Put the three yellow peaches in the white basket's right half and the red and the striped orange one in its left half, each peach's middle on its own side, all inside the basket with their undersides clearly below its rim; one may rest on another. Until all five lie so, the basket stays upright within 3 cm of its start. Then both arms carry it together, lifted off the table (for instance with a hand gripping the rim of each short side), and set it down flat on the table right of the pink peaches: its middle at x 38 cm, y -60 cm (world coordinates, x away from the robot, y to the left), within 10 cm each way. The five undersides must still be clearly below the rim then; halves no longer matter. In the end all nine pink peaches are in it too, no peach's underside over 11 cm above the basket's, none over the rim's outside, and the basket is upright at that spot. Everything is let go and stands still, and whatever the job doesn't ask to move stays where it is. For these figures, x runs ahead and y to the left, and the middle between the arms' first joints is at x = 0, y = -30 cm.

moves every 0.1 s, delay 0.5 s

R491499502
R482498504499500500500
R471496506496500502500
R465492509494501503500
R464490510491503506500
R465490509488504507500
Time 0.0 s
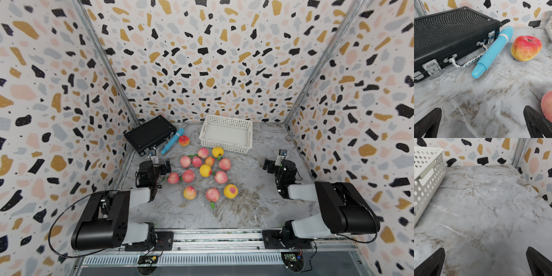C551 R600679359518542589598492484095 L439680357499542591600498502095

R467495505484505508500
R467499502481505508500
R466502499479504508500
R465506498477504508500
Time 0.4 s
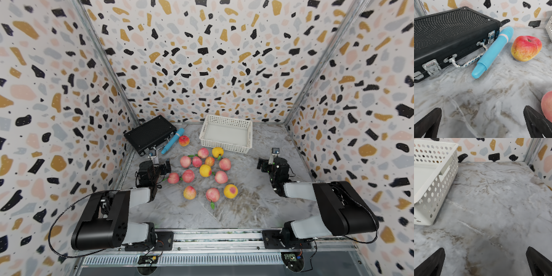C551 R590679361513546588599492489095 L439680357499542591600498502095

R465510497476503507500
R464512495475503507500
R463510494475502508500
R461508494476501509500
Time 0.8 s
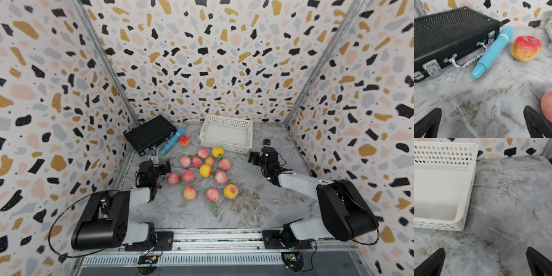C551 R576673366508556582600499491095 L439680357499542591600498502095

R461506494476501509500
R460505493476500508500
R459504493475500508500
R459504492475500508500
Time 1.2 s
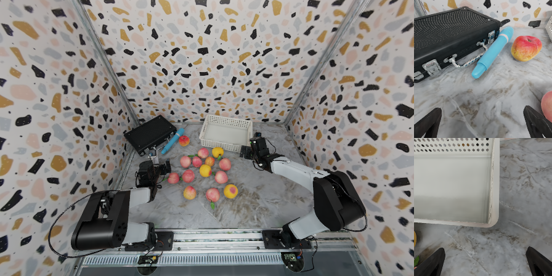C551 R564671370503571570599505490095 L439680357499542591600498502095

R459504491475500508500
R462504489476500507500
R474506486480500505500
R478506485483500503500
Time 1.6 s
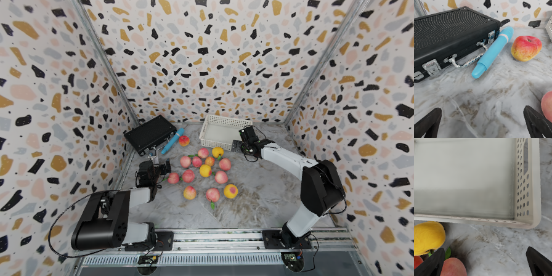C551 R550669374495583556599512490095 L439680357499542591600498502095

R481505486485501502500
R479503491488501501500
R481503492489501501500
R485505491491501500500
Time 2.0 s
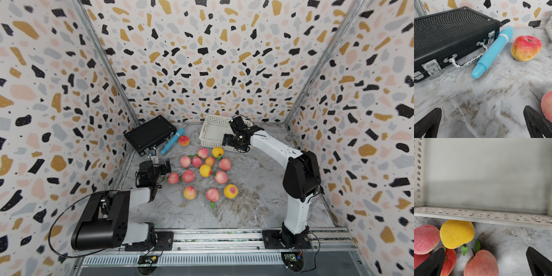C551 R537667377487590541597519489095 L439680357499542591600498502095

R489507492492501500500
R491508492493501499500
R490508494494500499500
R490507495495500499500
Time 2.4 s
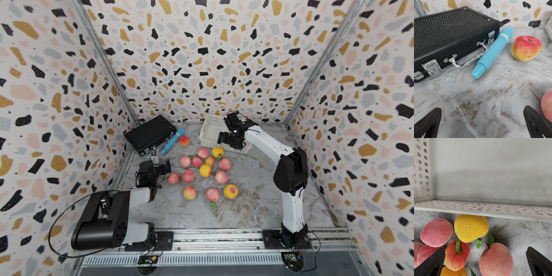C551 R530666377483593531597522487095 L439680357499542591600498502095

R490507495496500499500
R491506495496501499500
R494506495496501499500
R496505495496501499500
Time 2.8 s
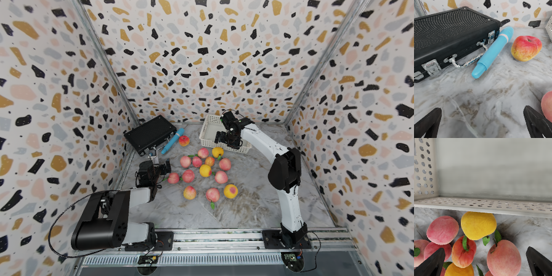C551 R527667377483595528597522486095 L439680357499542591600498502095

R498505494496501499500
R498505495497501499500
R498505495497501499500
R498505495497501499500
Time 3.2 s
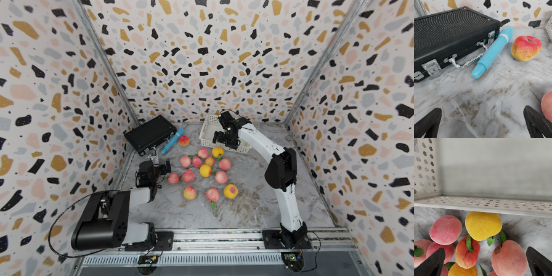C551 R524667378482595526597522487095 L439680357499542591600498502095

R498505495497500499500
R498506495497500499500
R498505495
R498505495
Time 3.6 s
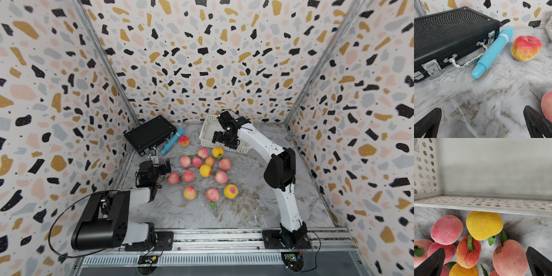C551 R524667378483595526597522486095 L439680357499542591600498502095

R498505495
R498505495
R498505495
R498505496
R499504497
R500502498
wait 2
R499508501
R497517502
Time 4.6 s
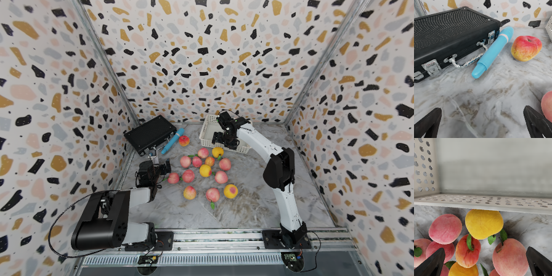C551 R524668377483596524597521486095 L439680357499542591600498502095

R495530504
R493542505
R491547507
R490545509
R490536510
R492529509503501502500
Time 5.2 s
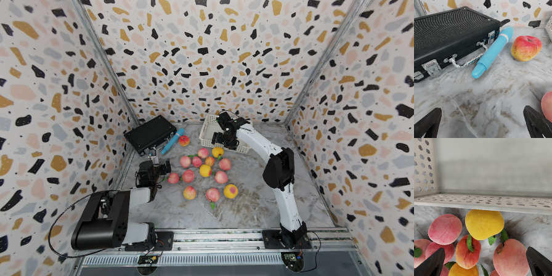C551 R523670377483596524597521486095 L439680357499542591600498502095

R494521508503501502500
R495517506
R496511504501500501460
R498509502501500500460
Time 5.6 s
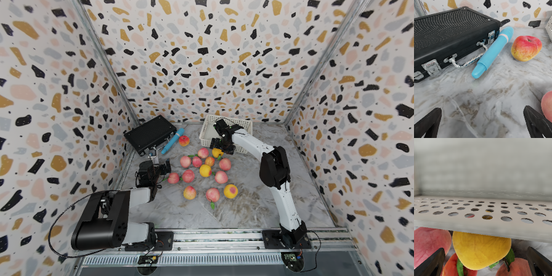C551 R522682377485596521597519485095 L439680357499542591600498502095

R500506500500500500471
R500506500500500500478
R500506500500500500479
R500506500500500500479
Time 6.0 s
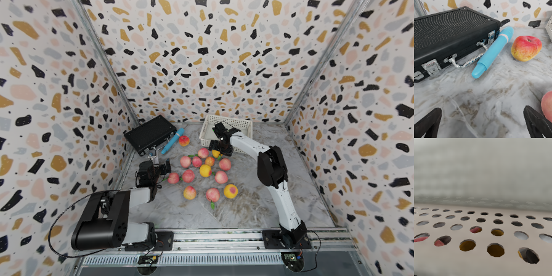C551 R520689380483596523597521485086 L439680357499542591600498502095

R502488498
R503470495
R506448494
R509429494503500500490
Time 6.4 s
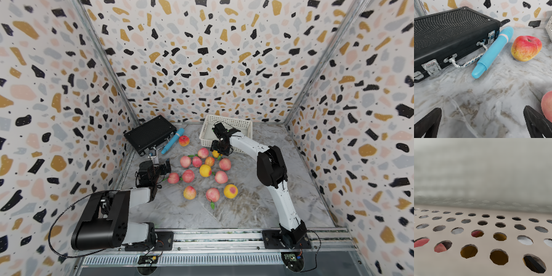C551 R519689380483596523597521485070 L439680357499542591600498502095

R516419498505499500490
R524416499507499500490
R532427504507499499490
R540440508506499498490
R548458514506499497490
R550471518505499497490
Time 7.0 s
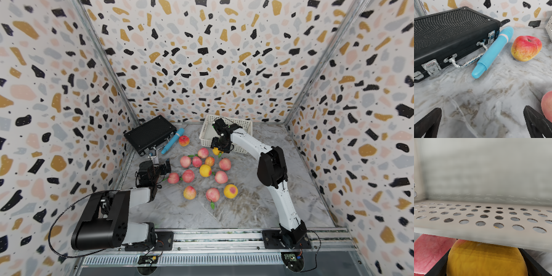C551 R520679379483596523597520485070 L439680357499542591600498502095

R548485520506498497490
R543489522507497498490
R537499523508496499490
R531504524510496500490
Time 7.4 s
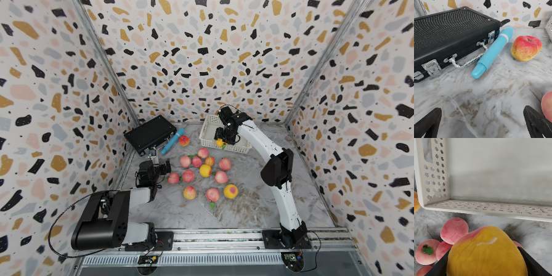C551 R525661381482594528596523487070 L439680357499542591600498502095

R524510524511496501490
R519511526513496502490
R512512527514496503490
R510519525512497502490
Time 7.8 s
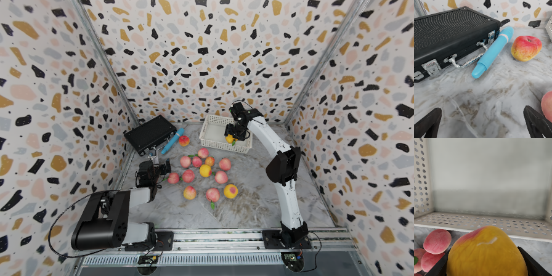C551 R540661388486595529597519486070 L439680357499542591600498502095

R507525523510498501490
R504523523509498501490
R503518521508498501490
R504521517506499500490
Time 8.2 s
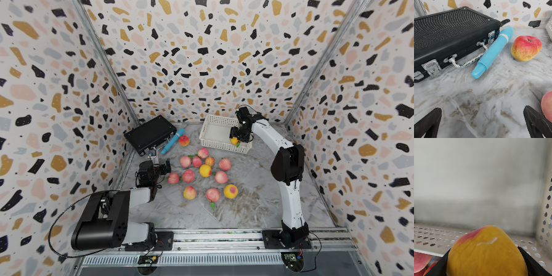C551 R547670392486594530597519487070 L439680357499542591600498502095

R505522513504499500490
R505521512503499500490
R505515510503499500490
R506513509
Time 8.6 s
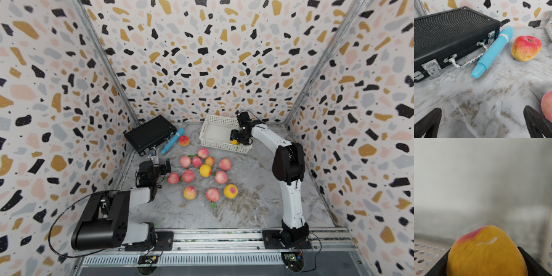C551 R548679396485592536597520490070 L439680357499542591600498502095

R506511508
R506512508
R506511506
R506509504501500500514
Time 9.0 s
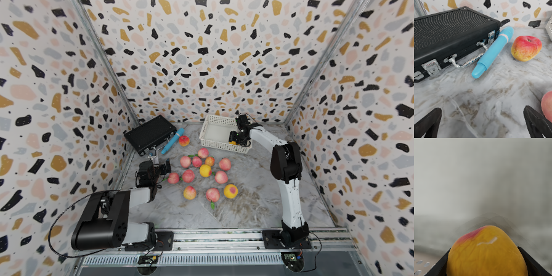C551 R548685398484591538597521491070 L439680357499542591600498502095

R507506503501500500512
R507505503501500500509
R507506503
R507505503
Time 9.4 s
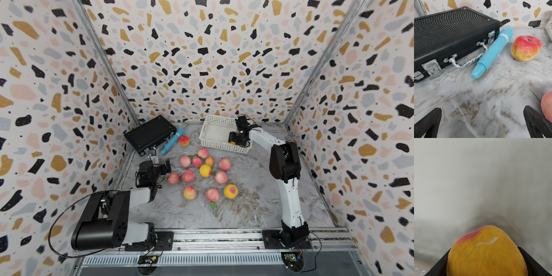C551 R547688400484591539597521492070 L439680357499542591600498502095

R507505503
R507500502
R507495501
R507496501
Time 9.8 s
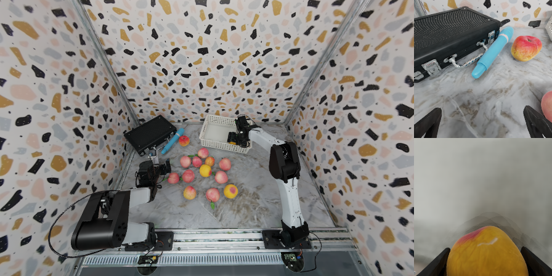C551 R547688400484590539597521492081 L439680357499542591600498502095

R507496501
R507496502
R507496502
R507495502
R507495502
R506495502
R506495502
R506495502
R506495502
R507495502
R507495502
R506496502
R505495502
R504495502
R504495501
R504495502
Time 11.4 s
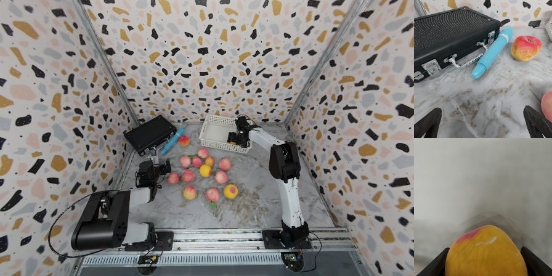C551 R548689400484591539597521491081 L439680357499542591600498502095

R504496501
R504495502
R504495501
R504495501
R504495501
R504495502
R504495502
R504496501
R503496501
R503496501
R503478501
R503461501
R504441496502499499500
R505427492503498499500
R503431480501496497500
R499436472501494496500
R491450465500493495500
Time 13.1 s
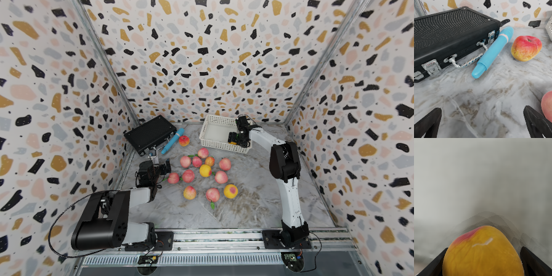C551 R548688400484591538597521491081 L439680357499542591600498502095

R486463461499492494500
R478474460499491493506
R476482459499491492506
R477488461499492492506
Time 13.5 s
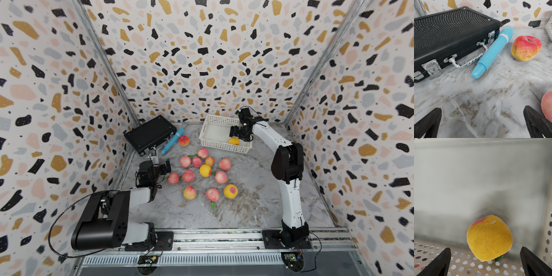C551 R549672398484591539598520493081 L439680357499542591600498502095

R478489464500492492500
R478489466501493492500
R478489467502493492500
R477490467502493492500
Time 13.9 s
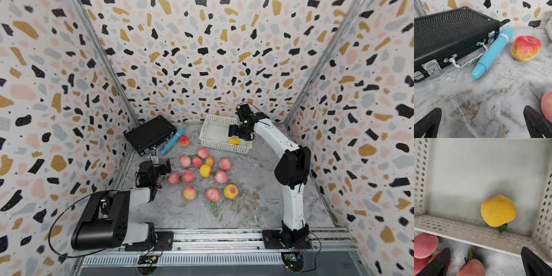C551 R544661390484592537598518499083 L439680357499542591600498502095

R477491468502494493500
R478492468501494493500
R478493469501495493500
R478494469501496493500
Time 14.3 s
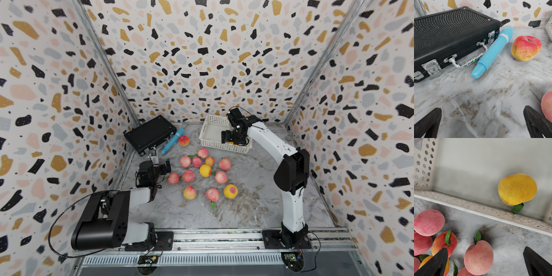C551 R533661377487594532599510510088 L439680357499542591600498502095

R477494470502496493500
R476495471502496494500
R475496473502496494500
R475499475502496494500
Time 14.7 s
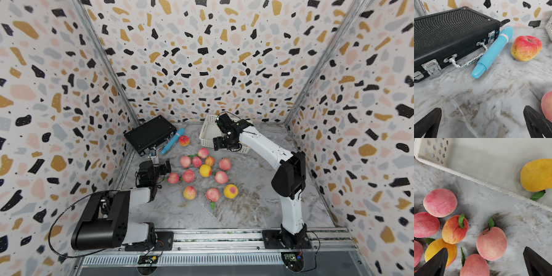C551 R523661367490595530598504520088 L439680357499542591600498502095

R475503477501496493500
R485507484500498493500
R488510486500500494500
R491510488501501495500
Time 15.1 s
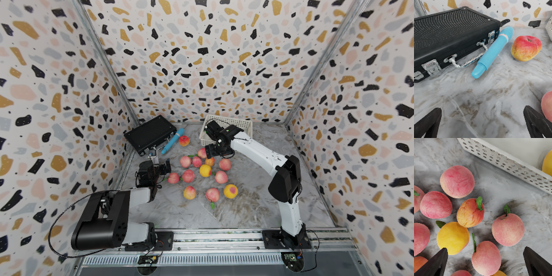C551 R514661356492596528596499529088 L439680357499542591600498502095

R489508489502501496500
R489507490502501496500
R491509493501501496500
R495509497502502497500
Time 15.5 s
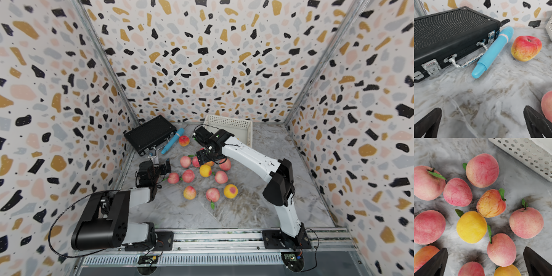C551 R505661348494596528593496536088 L439680357499542591600498502095

R498510499502502497500
R498510499502502497500
R497513498502501497500
R496515498501501497500
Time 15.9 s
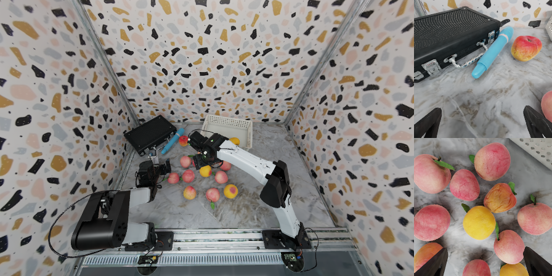C551 R501664344495596527593494537088 L439680357499542591600498502095

R497516498501501497500
R498513499501502497500
R499510500502502497500
R500508500502502498500
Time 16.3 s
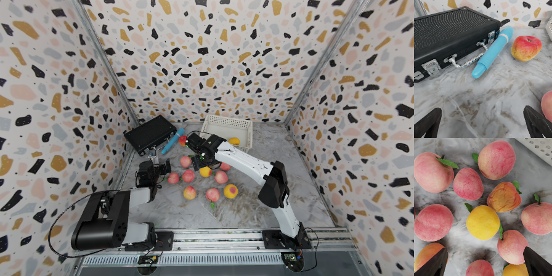C551 R499664343496596528593494537088 L439680357499542591600498502095

R500507501502501498500
R501507501502501497500
R501506501502501498500
R501505501502501498500
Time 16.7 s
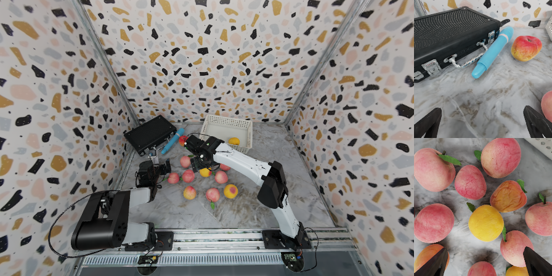C551 R498667342496596527593493537088 L439680357499542591600498502095

R501505501501501497500
R501505500501501497500
R501504500501501498500
R501504501502501498500
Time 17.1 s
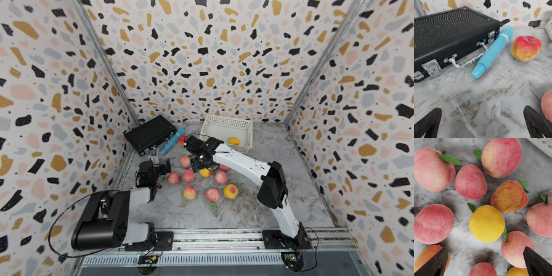C551 R498667342496596527593493536088 L439680357499542591600498502095

R501504500502501498500
R501504500502501498500
R502504500502501498500
R502504500502501498500
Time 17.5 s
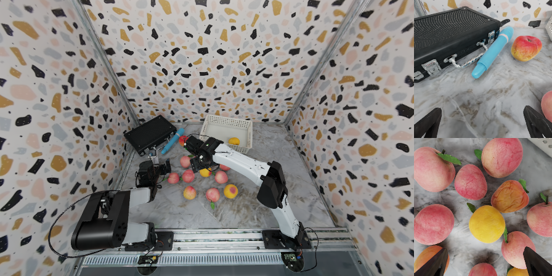C551 R498668342496596527593493536088 L439680357499542591600498502095

R502503500502501498500
R501502501
hold
hold
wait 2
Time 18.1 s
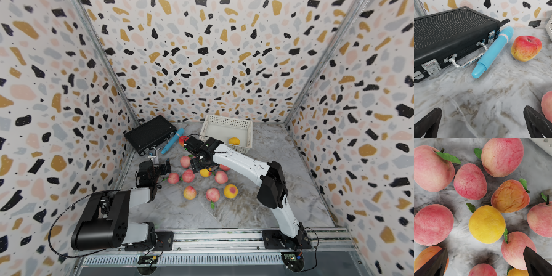C551 R498668342497596527593493536088 L439680357499542591600498502095

hold
hold
hold
hold
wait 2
